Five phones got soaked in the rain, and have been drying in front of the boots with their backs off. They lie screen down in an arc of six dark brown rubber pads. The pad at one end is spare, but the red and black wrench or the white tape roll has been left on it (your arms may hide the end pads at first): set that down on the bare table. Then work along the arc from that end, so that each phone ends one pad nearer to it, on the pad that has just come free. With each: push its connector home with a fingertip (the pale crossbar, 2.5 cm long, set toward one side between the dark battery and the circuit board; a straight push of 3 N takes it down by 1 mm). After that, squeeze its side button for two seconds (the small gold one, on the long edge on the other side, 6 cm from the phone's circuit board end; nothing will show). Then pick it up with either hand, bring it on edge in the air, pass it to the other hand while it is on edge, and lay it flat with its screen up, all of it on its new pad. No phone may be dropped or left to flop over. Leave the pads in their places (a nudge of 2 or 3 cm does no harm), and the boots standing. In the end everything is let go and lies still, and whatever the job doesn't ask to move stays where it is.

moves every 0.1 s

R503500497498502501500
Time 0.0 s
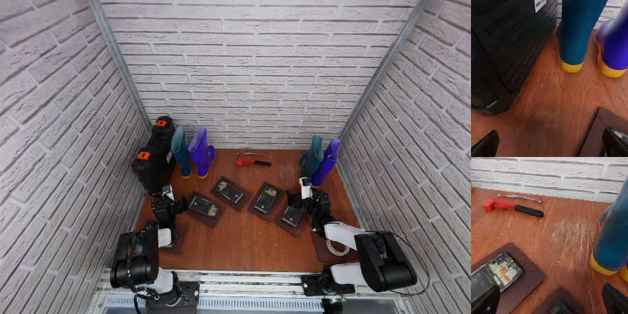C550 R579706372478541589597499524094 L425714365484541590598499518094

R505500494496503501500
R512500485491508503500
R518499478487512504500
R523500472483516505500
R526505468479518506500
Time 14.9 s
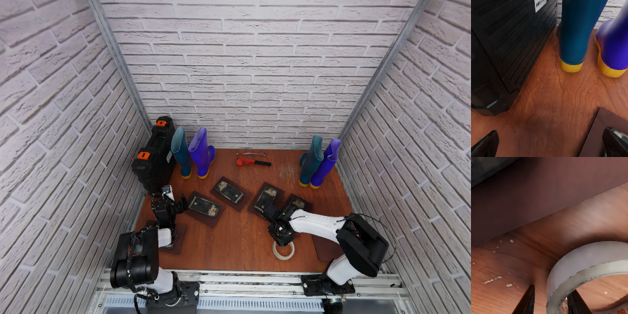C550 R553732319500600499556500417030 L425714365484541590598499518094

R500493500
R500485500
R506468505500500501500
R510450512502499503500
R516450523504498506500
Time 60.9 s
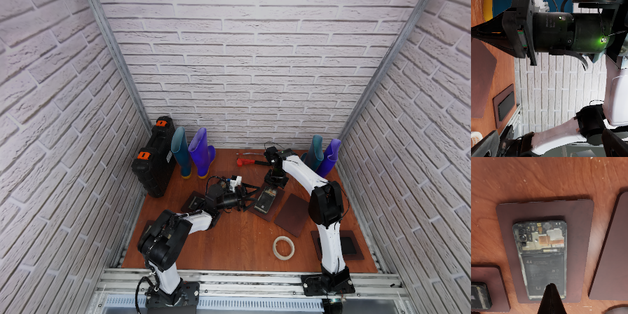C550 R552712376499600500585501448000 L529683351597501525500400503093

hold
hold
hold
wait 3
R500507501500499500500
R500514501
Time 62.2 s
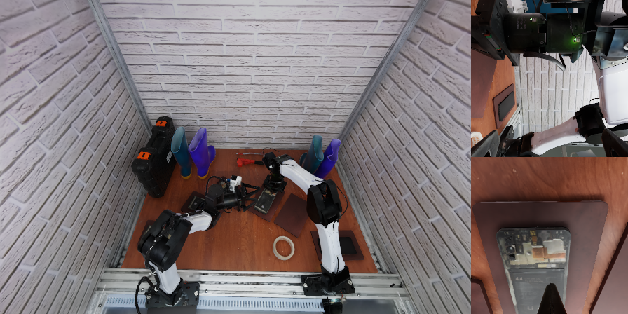C550 R552722375500600498587499451000 L529683351597501525500400503093

R499519504
R499518502
R500517500
R501515499
R501515499
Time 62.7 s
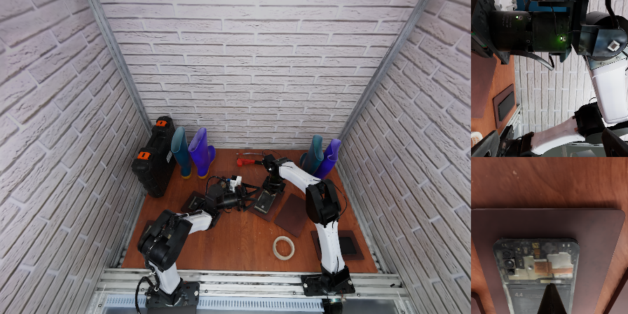C550 R552727376500600499588500452000 L529683351597501525500400503093

R501515499
R501515499
R501512498
R501509498
R501508498
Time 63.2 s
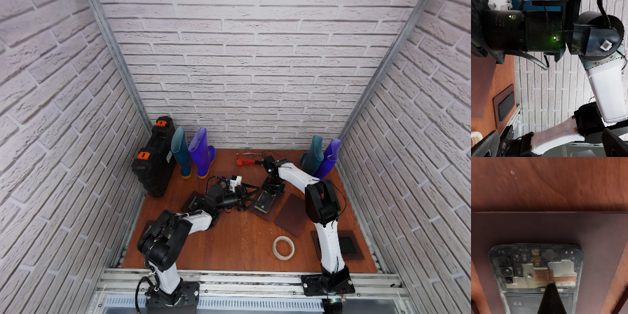C550 R552729376500600500588500452000 L529683351597501525500400503093

R501508498
R501508498
R501508498
R501508498
R501507497
R502507497
R502507496
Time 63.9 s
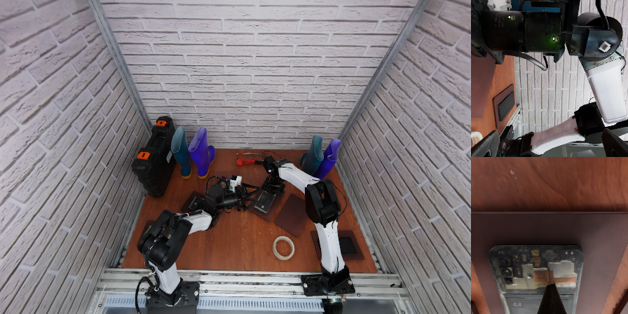C550 R552729376499600500588501452000 L529683351597501525500400503093

R502507496
R502507496
R502507496
R502497496
R502487496
R501483497498500499540
R500480497498500499540
R496480498499500500540
R493484498500500500540
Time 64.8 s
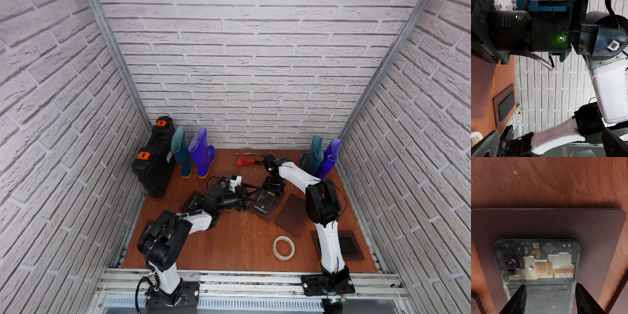C550 R552726376500600499588500452055 L529683351597501525500400503093

R493488497500500500540
R492489497500500500528
R492489499500501500512
R492490500500502500505
R493493500
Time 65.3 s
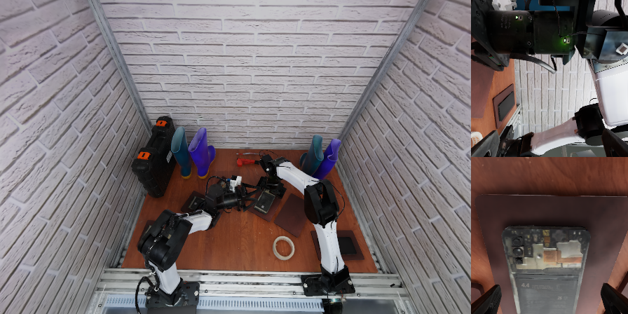C550 R549726375500600499588499453092 L529683351597501525500400503093

R494497499
R496498499
R497496500
R498495501
R499494501
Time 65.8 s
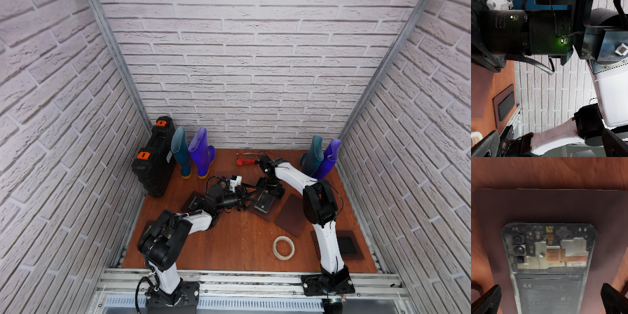C550 R548727374500600498588499453092 L529683351597501525500400503093

R499494501
R499494501
R499494501
R499494501
R499495501
R500497500
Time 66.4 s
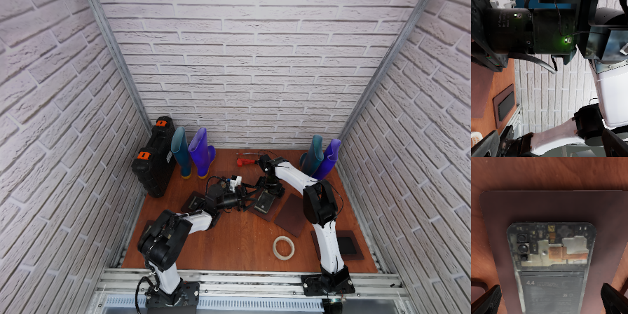C550 R547725375500600498588499452092 L529683351597501525500400503093

hold
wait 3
R500503500
R500506500
R500509500
R500512500
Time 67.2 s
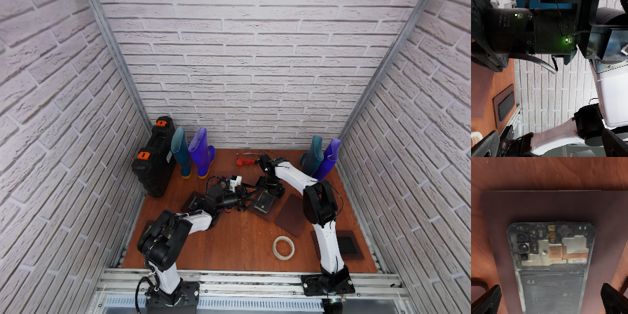C550 R547725375500600498588499452092 L529683351597501525500400503093

R500515500
R500517499
R500518499
R501517498
R501514498
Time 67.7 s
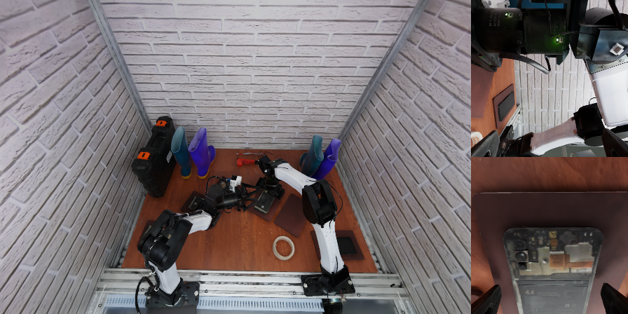C550 R547728375500600499588500452092 L529683351597501525500400503093

R500511499
R500509499
R501509498
R501508498
R501505498
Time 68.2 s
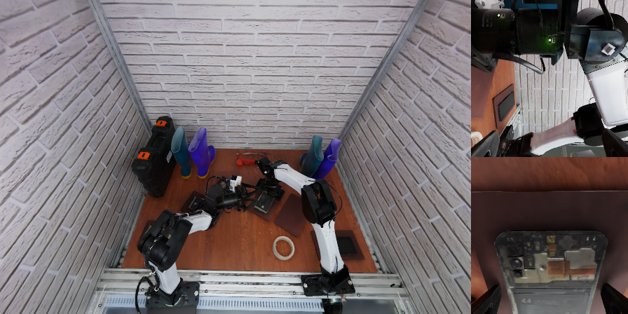C550 R547731375500600498588499452092 L529683351597501525500400503093

hold
hold
hold
hold
R500499500500500500467
R500499500500500500467
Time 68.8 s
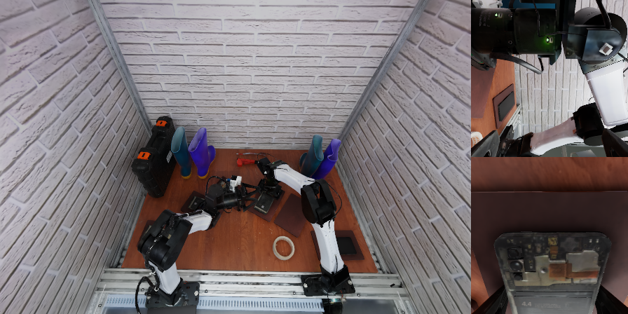C550 R547731375500600499588499452078 L529683351597501525500400503093

R500499499500500500482
R500499500500500500487
R500499500500500501487
R500499500500500501487
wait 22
R500500500500500500521
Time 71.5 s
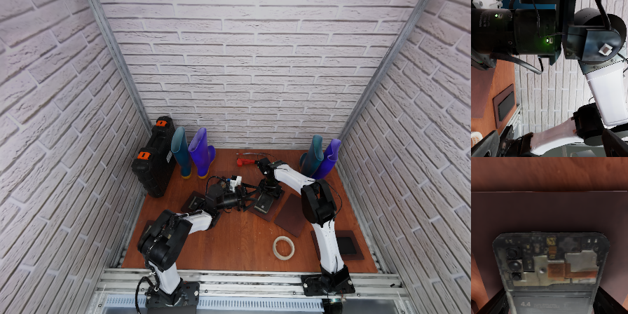C550 R548731375500600498587499452075 L529683351597501525500400503093

R500500500500500500521
R499500500500500500516
R494501504
R494501504
R494501504
R495493504
R495485504
R492485499
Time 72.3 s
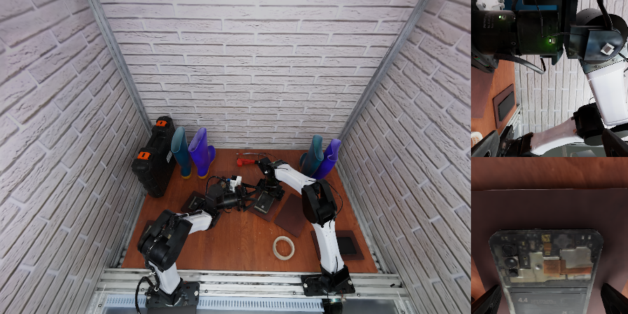C550 R547730374499600498588500452092 L529683351597501525500400503093

R493487493
R497491487500500499500
R500491485
R503490489
R505492495
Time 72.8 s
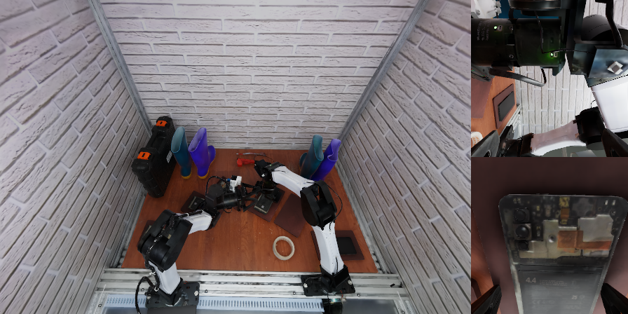C550 R543730371499600498589500454092 L529683351597501525500400503093

R506495499
R507498498
R508499498
R508501498
R508501498
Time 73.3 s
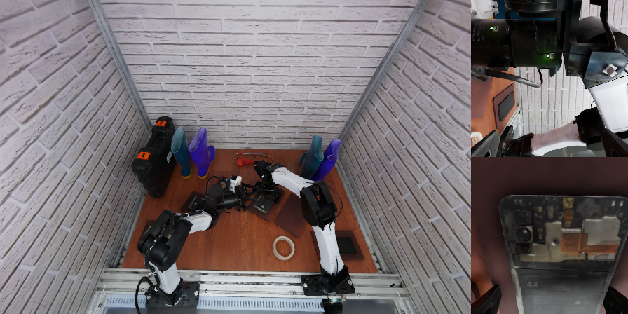C550 R543731371498600499589501454092 L529683351597501525500400503093

R508500497
R508500498
R508500498
R508500497499502498500
R508500497499502498500
R508500497
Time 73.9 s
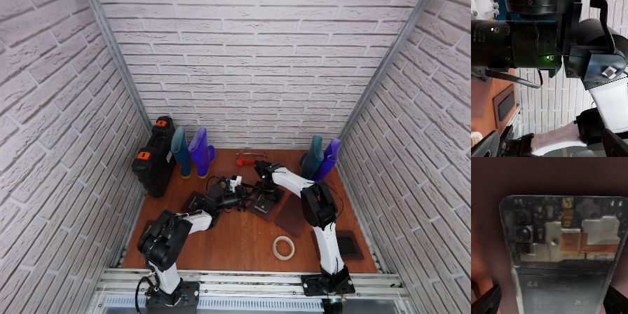C550 R543731371498600500588502453092 L529683351597501525500400503093

R507500497499501497500
R506501497499501497500
R506501497499501497500
R506500497
R505501496
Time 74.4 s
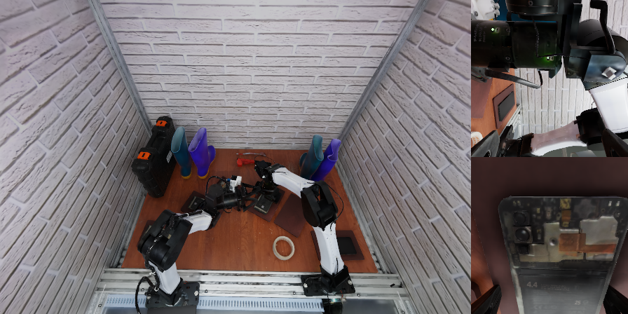C550 R543731371498600500588502452092 L529683351597501525500400503093

R505500496
R505500496
R505501496498499498500
R505501496
R504500496
R504500496
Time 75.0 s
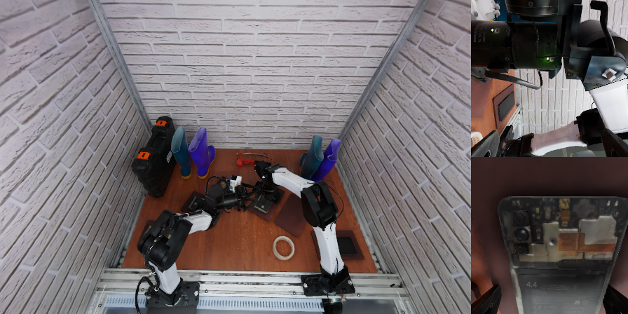C550 R544731370499600500588501452092 L529683351597501525500400503093

R504500497
R500500500
hold
hold
R499499501500500501467
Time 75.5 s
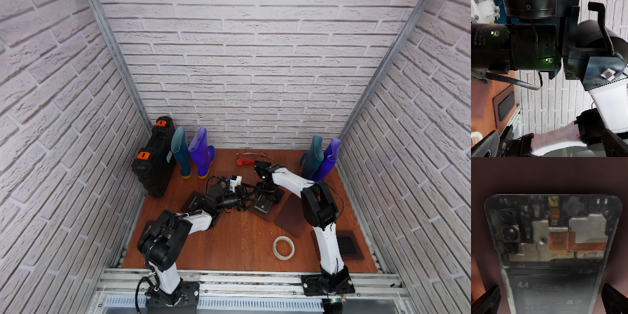C550 R545731370500600499588499453085 L529683351597501525500400503093

R499499501500500501467
R499500501500500501482
R497500502501501501487
R498500502501501501487
R498500502501501501487
R497493502
R498485502
R497474501504503507490
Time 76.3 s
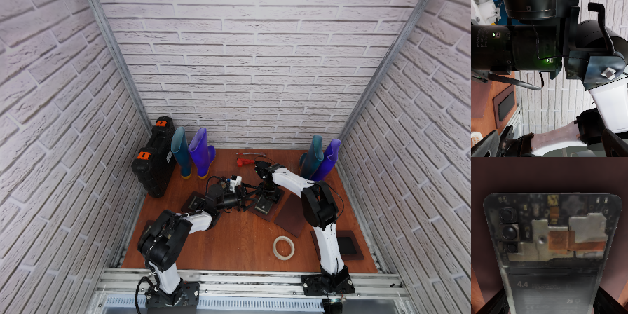C550 R546731368501600497588497453073 L529683351597501525500400503093

R496462501508504513490
R492456503513505521490
R487452507518505526490
R481456513521505529490
R478460515522504530490
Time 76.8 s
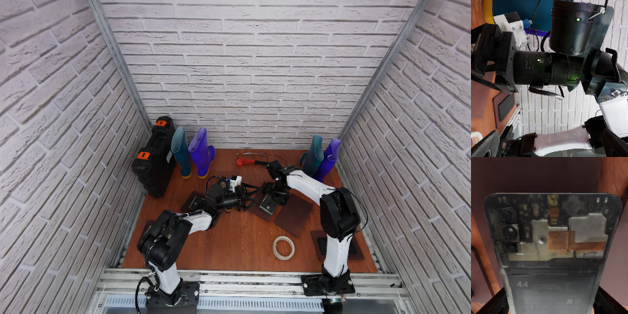C550 R550720363485599504583515447073 L529683351597501525500400503093

R477462517522503531490 L496500495
R476461519523502532490 L491500490
R476460521524501531490 L481500480
R475458522524501530490 L473496473
R475459522523500526490 L473493472
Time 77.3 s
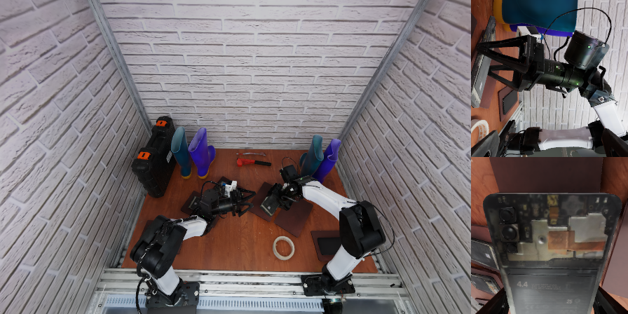C550 R550715360463592516573539445073 L524685346596503526501400506093

R476459522522499525490 L473492470503502499500
R477458522522498525490 L472494469503503499500
R479457520522498525490 L470497467502503499500
R480453518524497527490 L483498486502506499500
R480449517527497530490 L498498506502508500500
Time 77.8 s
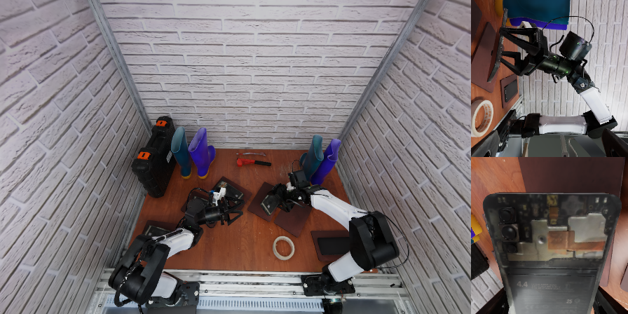C550 R549711359445579528560560447073 L512683336596501526500400504093

R480447517527496529490 L515499523501509500500
R479446518527495528490 L524499531501508500500
R479443519528494526490 L528500531501507500500
R480442516529494526490 L533502526500506500500
R482442514529493525490 L537503520499506501500
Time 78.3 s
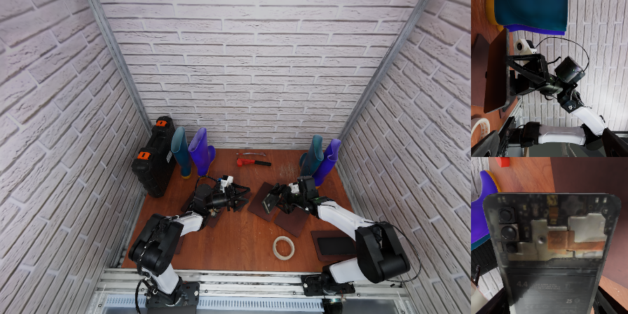C550 R548706359430560538543578455073 L520682350598500520499400502093

R483442513528493524490 L537505515499505501500
R484445513526493519490 L525506510498503501500
R485442510528493520490 L520508507
R486439507530492522490 L519508505
R487443507528493520490 L517506504
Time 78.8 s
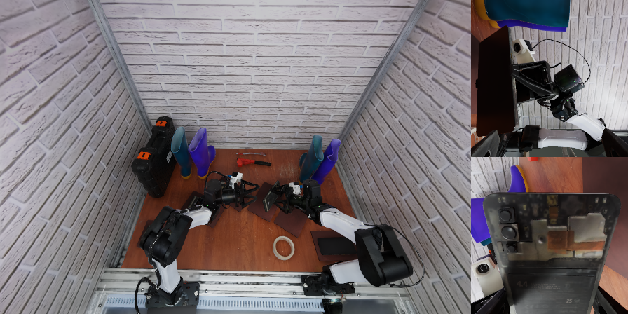C550 R547702359421543544528589463073 L529682352599499516499400502093

R488441506528492519490 L513506503
R488439505529492519490 L507506504
R489443503528492517490 L505507504
R490448501527492516490 L505507503
R490451500526492514490 L506507503
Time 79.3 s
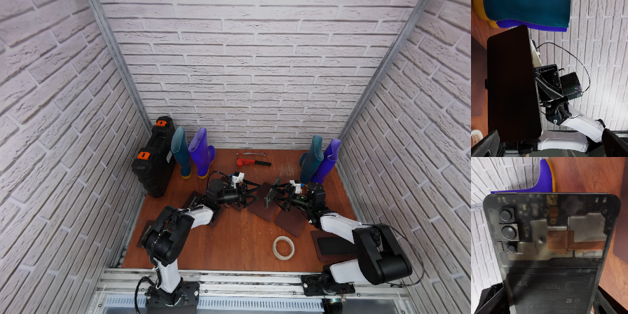C550 R546695360415525547514596475073 L530682353599500516499400502093

R491452499525492513490 L505506502
R492454498524493511490 L504503501
R493455497524493510490
R493459496523493509490
R494463496521494508490
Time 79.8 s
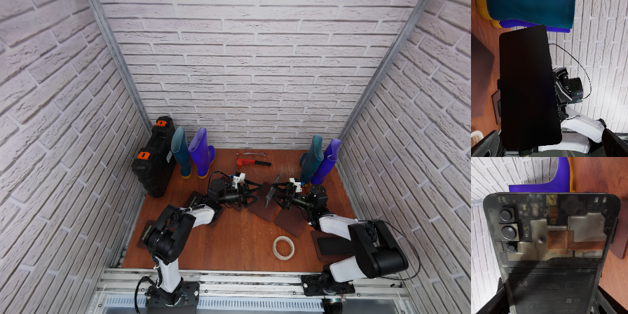C550 R545691360412513546506598482073 L531683353599501516500400504093

R494466496519494506490
R494467496518495505490
R495468497518495504490
R495470497517496504490
R495472497516496503490
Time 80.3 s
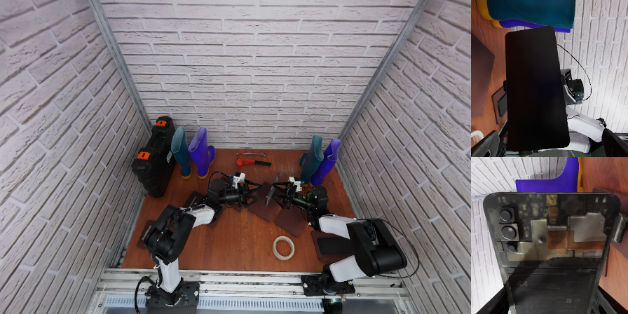C550 R545688360411509545503599487073 L531684353599501516500400504093

R497475499515497503490
R498479500513498502490
R499482501511500502490
R499486501508500501490
R500489502506501501490
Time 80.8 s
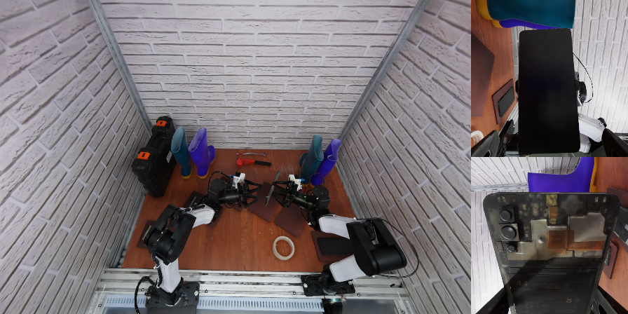C550 R544684359410503543501600496073 L531684353599501516500400504093

R501493502504501500490
R500495502
R500497502
R500497502
R501498502
R501498501
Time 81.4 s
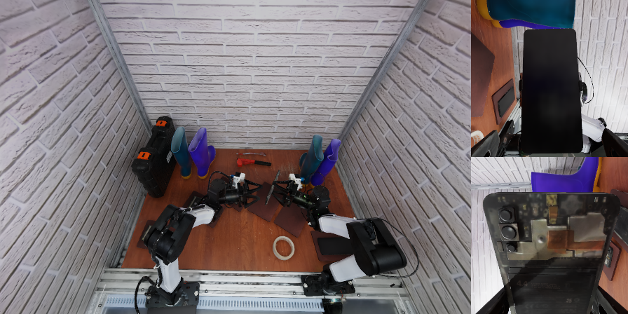C550 R544683359410502543501600498073 L531684353599501516500400504093

R500498501
hold
hold
hold
hold
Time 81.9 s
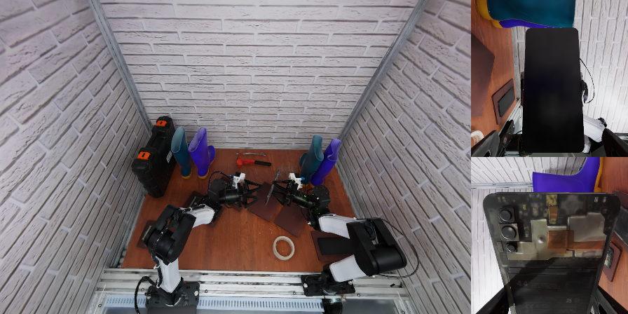C550 R544683360410501543501600499073 L531684353599501516500400504093

hold
hold
hold
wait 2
L503499499
L506499499
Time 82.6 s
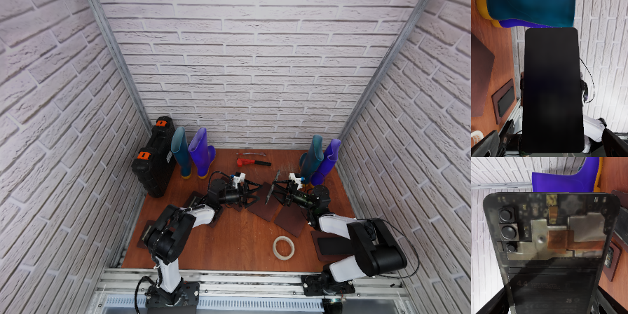C550 R544683360410502543501600499073 L532683353599501516500400504093

L513497499
L516497501500499499500
L516498502
L513501503
L510500504498497500500
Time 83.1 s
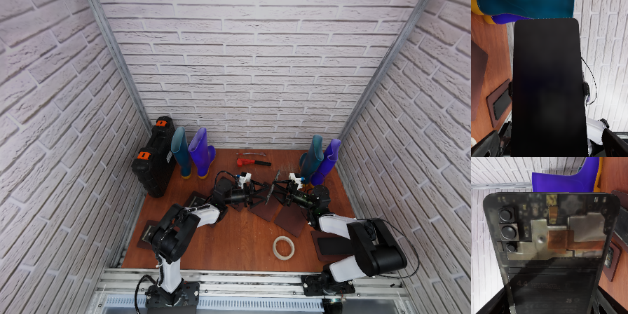C550 R544683360410502543501600499073 L538682352599500515500400502093

L509500505498497500500
L509500504
L508501504
L508502504
L507502504
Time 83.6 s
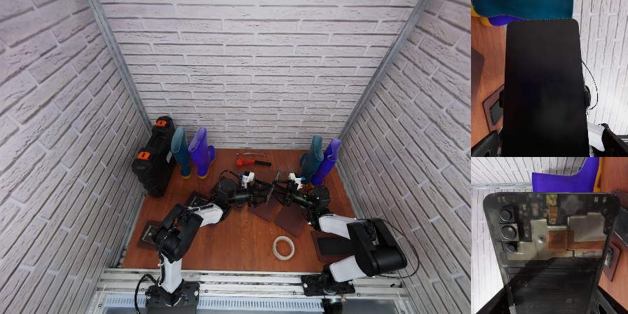C550 R544683360410502543501600499073 L542682353599500516499400502093

L504502503
L501503502
L500503502
L499503502
L499502502
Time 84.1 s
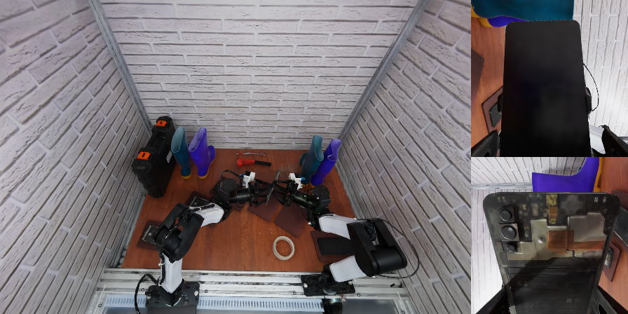C550 R544683360410502543501600499073 L543682354599500517499400502093

L499502501
L499502501
hold
hold
hold
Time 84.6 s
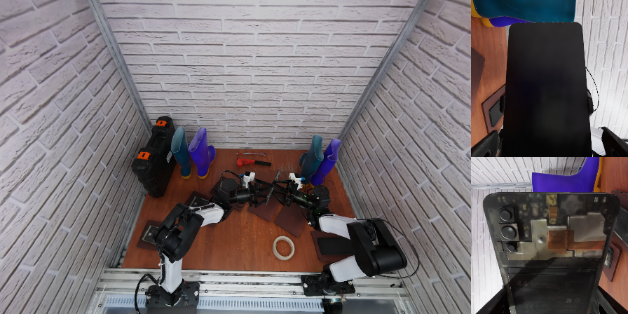C550 R544683360410502543501600499073 L543682354599500517500400504093

L500501500500500500467
L500501500500500500467
L500501500500500500482
L500499500501500499488
L500499500501500499488
L500499500501500499488
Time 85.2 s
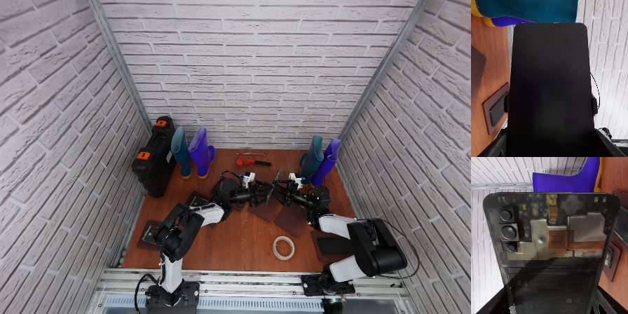C550 R544683360410502543501600499073 L543683354598501517500400504073

hold
hold
hold
hold
hold
